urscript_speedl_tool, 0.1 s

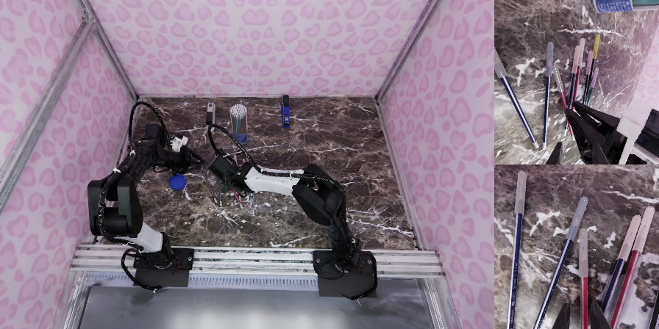R -96 921 457, -25 85 47, 90 2 44, 15. L -189 843 479, 73 65 20, 63 -76 19, 25. Camera 963, -2 87 49, 100 2 0

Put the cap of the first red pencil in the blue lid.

speedl(in_tool([-0.009, 0.001, 0.021, -0.02, -0.05, 0.04]), a=5) # right
rq_move(214) # right
speedl(in_tool([0.000, 0.000, 0.000, 0.00, 0.00, 0.00]), a=5) # left
rq_move(190) # left
